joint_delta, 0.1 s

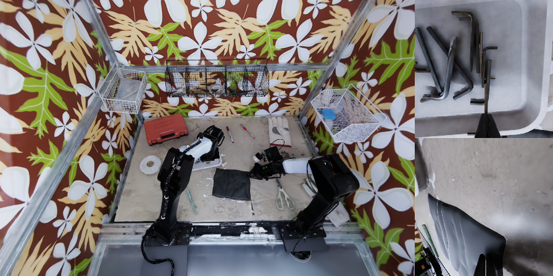R joints 14 100 41 -9 -40 32, 278 -119 17, 12 67 -73, -12 -72 -68, 0. L joints -32 119 88 -49 -6 -35, 378 95 50, 20 1 -98, 5 -100 0, 2. Camera -118 114 892, 61 -1 -79, -5 -100 -2

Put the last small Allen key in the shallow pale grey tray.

R502515499491526497500 L518506508512505534498
